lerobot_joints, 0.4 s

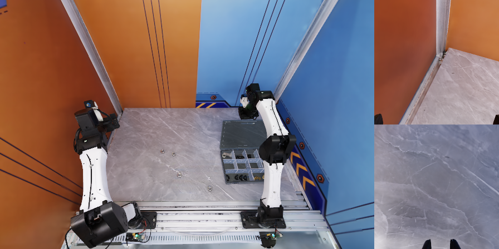R joints 2 132 140 -78 0 -2, 508 -285 189, 34 0 -94, 6 -100 2, 19. L joints 23 70 72 -27 1 1, 359 455 338, 84 34 -43, 38 -93 -1, 95. Camera -123 56 875, 65 0 -76, 0 -100 0
{"right_j1.pos": 2.4, "right_j2.pos": 131.8, "right_j3.pos": 139.8, "right_j4.pos": -78.2, "right_j5.pos": 0.5, "right_j6.pos": -1.7, "right_grip.pos": 20, "left_j1.pos": 23.4, "left_j2.pos": 70.1, "left_j3.pos": 72.2, "left_j4.pos": -27.0, "left_j5.pos": 1.3, "left_j6.pos": 0.5, "left_grip.pos": 99}

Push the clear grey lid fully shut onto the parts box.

{"right_j1.pos": 1.3, "right_j2.pos": 122.3, "right_j3.pos": 131.9, "right_j4.pos": -85.3, "right_j5.pos": -0.8, "right_j6.pos": -2.2, "right_grip.pos": 21, "left_j1.pos": 23.4, "left_j2.pos": 70.1, "left_j3.pos": 72.2, "left_j4.pos": -27.0, "left_j5.pos": 1.3, "left_j6.pos": 0.5, "left_grip.pos": 99}
